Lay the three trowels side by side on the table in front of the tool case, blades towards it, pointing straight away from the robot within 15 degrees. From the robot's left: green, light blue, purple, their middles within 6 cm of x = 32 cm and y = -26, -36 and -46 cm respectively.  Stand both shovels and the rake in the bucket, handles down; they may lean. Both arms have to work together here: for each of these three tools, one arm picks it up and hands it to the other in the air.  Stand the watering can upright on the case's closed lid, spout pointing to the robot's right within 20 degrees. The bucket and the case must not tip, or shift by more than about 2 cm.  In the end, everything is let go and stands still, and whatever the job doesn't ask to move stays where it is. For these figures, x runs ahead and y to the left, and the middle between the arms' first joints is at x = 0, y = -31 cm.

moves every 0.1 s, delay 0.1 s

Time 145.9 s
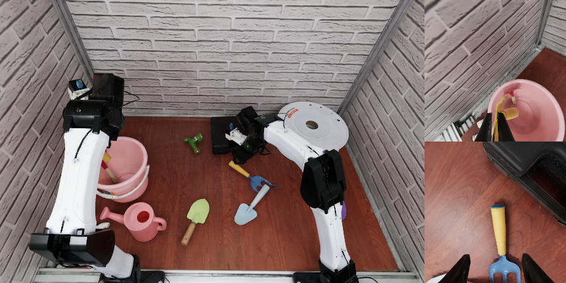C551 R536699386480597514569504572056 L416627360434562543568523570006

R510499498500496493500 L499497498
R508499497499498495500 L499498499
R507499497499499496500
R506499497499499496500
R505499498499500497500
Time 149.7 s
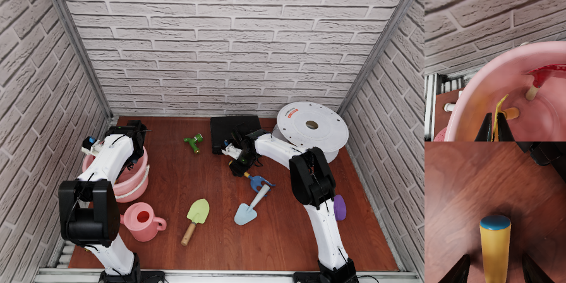C551 R535721386485598513565500576056 L412679354428570500522522595005

L500498501
L500498502
L500498502
L500498502
L500499502
L500499502
L500498502
L500499502
L500499502
hold
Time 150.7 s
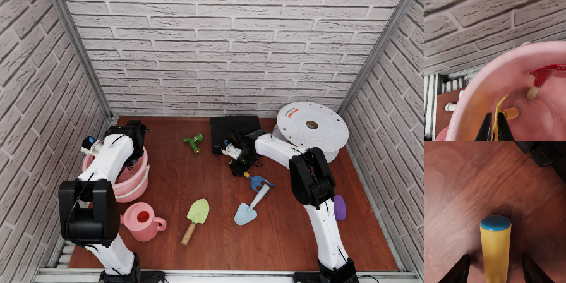C551 R535721386485598513565500576056 L412679355428570500522522595005

hold
R500501500500499500460 L500500501501500500521
R500501500500499500460 L500500501501500500521
R502501500500500500463 L500500501501500500516
R504501499499500499478
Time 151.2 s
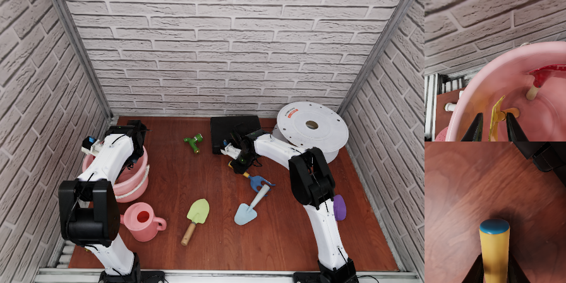C551 R534721386484598513565500576023 L412679355428570501522522595025

R504501499499500499478
R504501499499500499478
R506501502 L499497498
R508500505 L499495496
R514500512 L497487492
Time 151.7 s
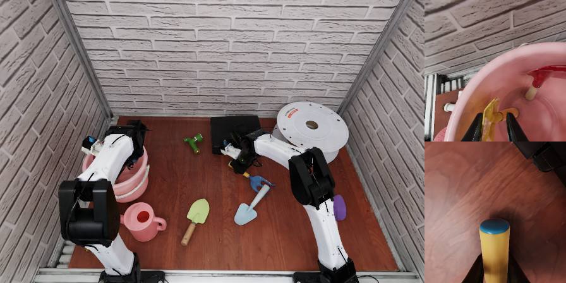C551 R534721386484598513565500576023 L412678355428570501522521595025

R518499519 L495478489
R525496524 L494463487
R528493525 L493451487
R523478518 L494449487
R517463512500500499490 L496454486
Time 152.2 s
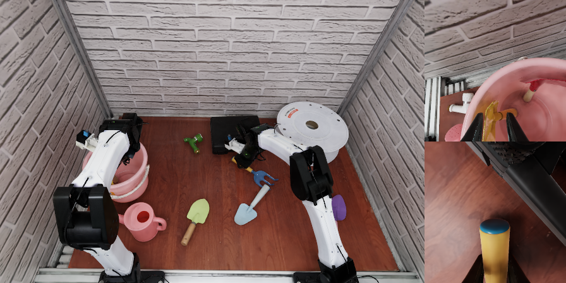C551 R541721395484598512565502576023 L411666355428569504522517596025

R502449503500506504490 L497471484495500500500
R491441499499513508490 L497484485494500499500
R477445492496524516490 L498495486494500499500
R467446489494532522490 L498498489495500500500
R459447487491538526490 L498499492497500500500
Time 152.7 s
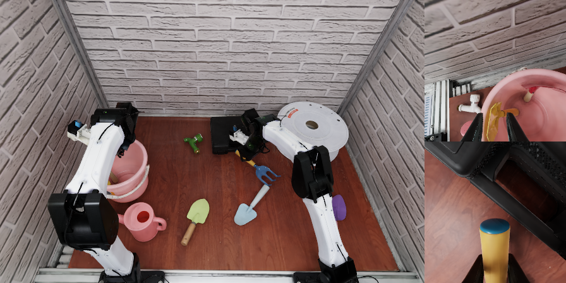C551 R539712395479597509578511562023 L411659353428569503522519596025

R454444487490541529490 L498498493
R451441490488542530490 L498498494
R452441491486542531490 L498498494
R451440493483541531490 L498498495
R452440492480540531490 L499498497
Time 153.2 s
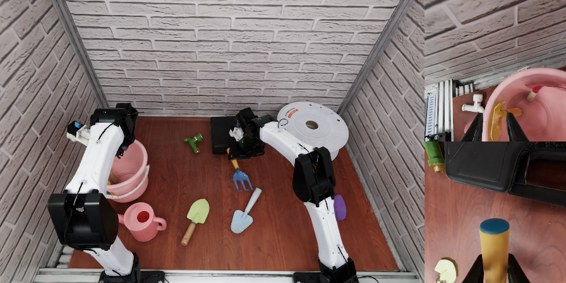C551 R524705389457590506590542513023 L410659352428569501522522595025

R450438492477537531490 L500499498
R450437491474536531490
R450436491471533530490
R451434490469531529490
R451433490466528528490
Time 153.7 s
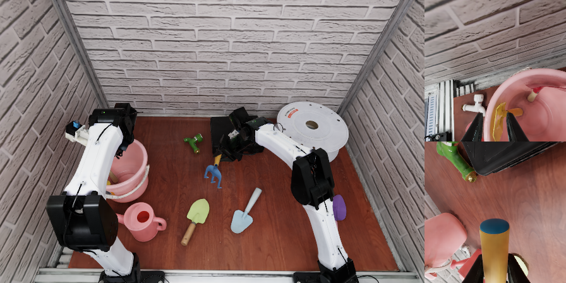C551 R508697385435576500568559457023 L410658351428569502522521595025

R450431491465526527490
R450432492464523525490 L513500499505505500500
R452440491463519523490 L526499498509509500500
R462452492468514518490 L551496497519519501540
R472463493474510514490 L571492499529526502540
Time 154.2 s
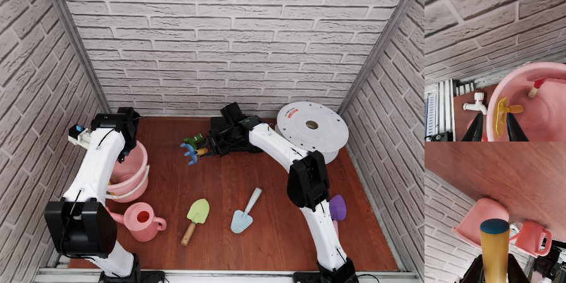C551 R492683381418556492537542417022 L417659349429569511531517594044

R483470497485506510490 L582491499535530502522
R490471500494503508490 L584488502538530502500
R493471501500501507490 L584487505539528501500
R494472501502500507490 L585487504540527501500
R494474501503499506490 L582486503539526500500
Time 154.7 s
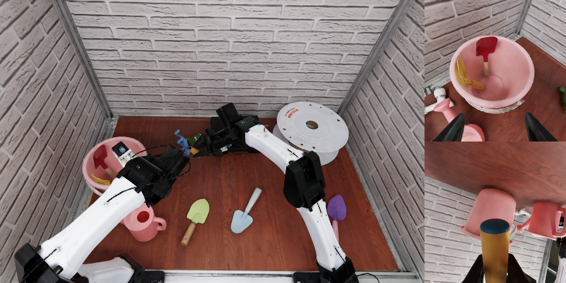C551 R489682380415552489530529409022 L449657345445554564570488570066

R494474501504499506490 L579483501539525498500
R495476501504499505490 L568481501535521496500
R497484500503499504490 L560479502531517495500
R499489499502499502490 L549477502526513495500
R500491499 L543477502521511495500
